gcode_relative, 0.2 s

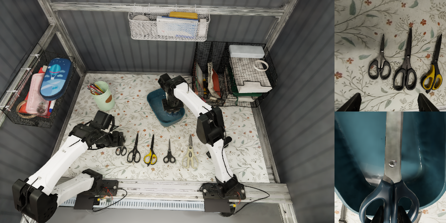R 386 -49 104, 6 4 -100, 24 -97 -2, 17. L 190 217 127, 27 -19 -94, 4 -98 21, 72. Camera -154 -40 963, 53 2 -85, 3 -100 0

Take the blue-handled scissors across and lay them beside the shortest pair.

T1 G91 G1 X-19.6 Y14.3 Z14.6 A11.5 B1.8 C-1.0 S10.4
T2 G91 G1 X15.8 Y-14.1 Z12.1 A-12.5 B0.4 C0.1 S73.3
